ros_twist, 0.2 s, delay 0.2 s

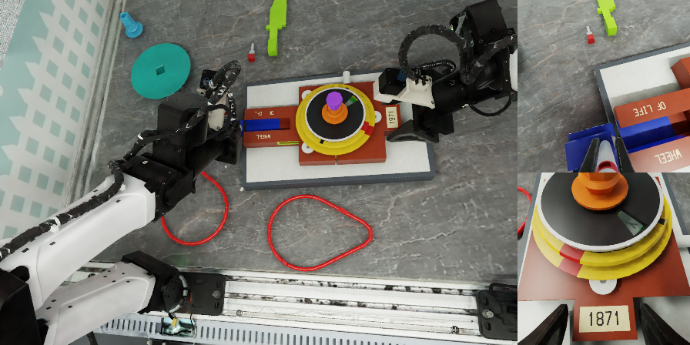R 318 -87 51, -2 71 -70, 100 2 -1, 68. L 303 206 75, 69 -16 -70, -23 -97 -1, 11. Camera -1 3 712, 31 21 -93, 7 -98 -20

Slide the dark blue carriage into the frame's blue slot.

right_twist: {linear: {x: 0.000, y: 0.000, z: 0.000}, angular: {x: 0.00, y: -0.01, z: 0.00}}
right_gripper: {position: 0.028}
left_twist: {linear: {x: 0.000, y: 0.000, z: 0.000}, angular: {x: 0.00, y: 0.00, z: 0.00}}
left_gripper: {position: 0.000}
